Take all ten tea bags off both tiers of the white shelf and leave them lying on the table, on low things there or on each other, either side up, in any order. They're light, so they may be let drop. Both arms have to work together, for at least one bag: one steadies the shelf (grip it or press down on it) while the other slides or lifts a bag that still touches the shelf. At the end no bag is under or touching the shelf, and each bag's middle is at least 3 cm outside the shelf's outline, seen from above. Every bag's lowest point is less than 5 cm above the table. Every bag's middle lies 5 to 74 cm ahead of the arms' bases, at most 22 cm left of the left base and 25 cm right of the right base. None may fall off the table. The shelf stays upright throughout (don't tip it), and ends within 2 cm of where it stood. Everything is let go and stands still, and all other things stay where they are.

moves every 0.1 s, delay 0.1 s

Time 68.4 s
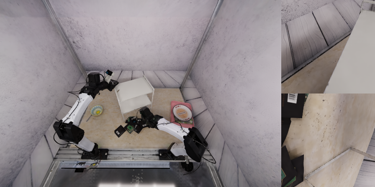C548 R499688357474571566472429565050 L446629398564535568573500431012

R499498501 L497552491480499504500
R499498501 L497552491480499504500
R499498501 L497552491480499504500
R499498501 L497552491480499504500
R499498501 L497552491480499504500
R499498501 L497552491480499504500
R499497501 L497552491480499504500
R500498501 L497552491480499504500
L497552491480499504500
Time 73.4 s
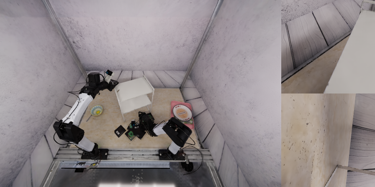C548 R493701367463541583491409541050 L446629398564535568573500431012

R539504532501523495500 L497552491480499504500
R540504531500523495500 L497552491480499504500
R539503531501523495500 L497552491480499504500
R538502532501524495500 L497552491480499504500
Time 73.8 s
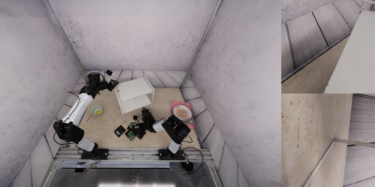C548 R504702377483541589495409541050 L446629398564535568573500431012

R526515522495516496500 L497552491480499504500
R515527512488509498500 L497552491480499504500
R510540498484504497500 L497552491480499504500
R509548489483501496500 L497552491480499504500
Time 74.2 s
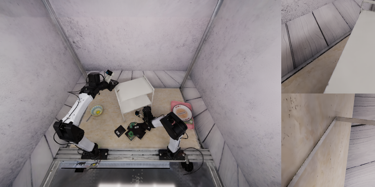C548 R510706384497547588498412547050 L446629398564535568573500431012

R508544485485500497500 L497552491480499504500
R509531473485499497500 L497552491480499504500
R511518462484500498500 L497552491480499504500
R514516453482500497500 L497552491480499504500
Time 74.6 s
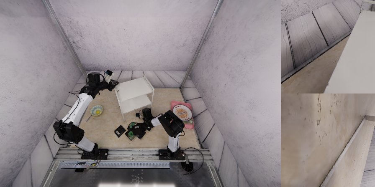C548 R511714381498557582496418557050 L446629398564535568573500431012

R516511451483500497500 L497552491480499504500
R514506455485501498500 L497552491480499504500
R511492468496501500500 L497552491480499504500
R507479479506501501500 L497552491480499504500
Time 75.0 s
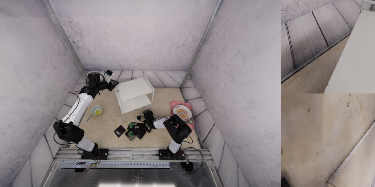C548 R514713370498566575495425566050 L446629398564535568573500431012

R505469486512500502500 L499531492486500502500
R504462491515500504500 L500509492491501501500
R513454486515493504500 L502489493497502500500
R522451479514486502500 L503470495503503499500
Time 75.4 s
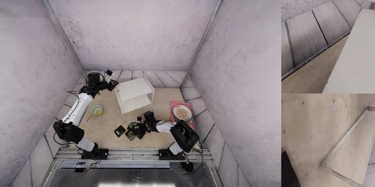C548 R515703366494558581496418558050 L446628398564538567573498432012

R522454476513482501500 L493457487507503499500
R518460480511481500500 L482453478507502499500
R507476483506482498500 L480467473502502500500
R502489485503484496500 L479478472
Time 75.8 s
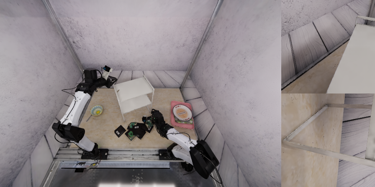C548 R523684361481542589494409541050 L443616396564533569573500432012

R499496487501486496500 L484484473499502501500
R499499489500488497500 L489489476499503501500
R499498491500491498500 L491490479
R499497492501492499500 L492490481
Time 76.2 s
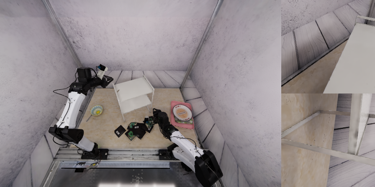C548 R524681359473541587488409539050 L439614391564535568573499432012

R499496493501493500500 L492488481501502500500
R500493495502494500500 L492486481
R499492495502494500500 L492485481502502500500
R498492496503495500500 L494486483
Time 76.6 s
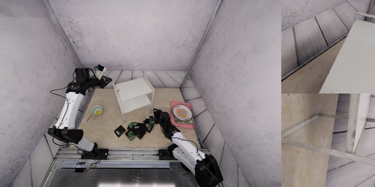C548 R524680358469541586485409538050 L437613389564536568573497432012

R498492497503496501500 L496488485502502501500
R498492498503497501500 L498490487502502501500
R498494498502498501500 L498492488502502501500
R498495499 L498493490503502500500
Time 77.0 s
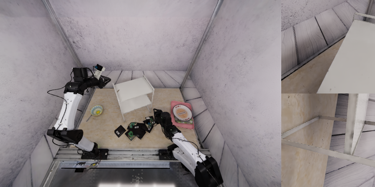C548 R524680358467540585485409537050 L436612388564537568573497432012

R498494499 L498493491503502500500
R498494499 L498494492502502500500
R499494499 L499497494
R499496499 L500501498
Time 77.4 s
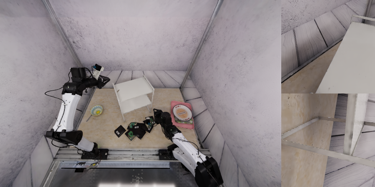C548 R524679358466539585485408536050 L436609386565535568572499431012

R499498500 L500502500
L500502501
L500502501
L500501502
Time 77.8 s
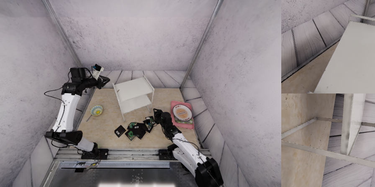C548 R524678357466539585485408536050 L436609385565535567572499430012

L500501502
hold
hold
hold
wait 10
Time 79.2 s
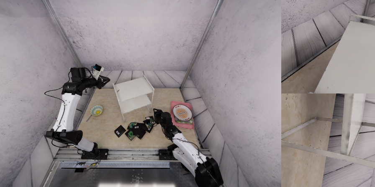C548 R524678358466539585485408536050 L436610386565535567572499430012

hold
hold
hold
hold
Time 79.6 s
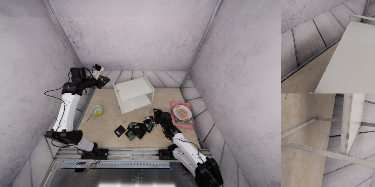C548 R524678358466539586485408536050 L436610386565535567572499430012

hold
hold
hold
hold
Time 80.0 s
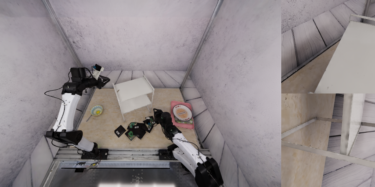C548 R524678358466539586485408536050 L436610386565535567572499430012

done
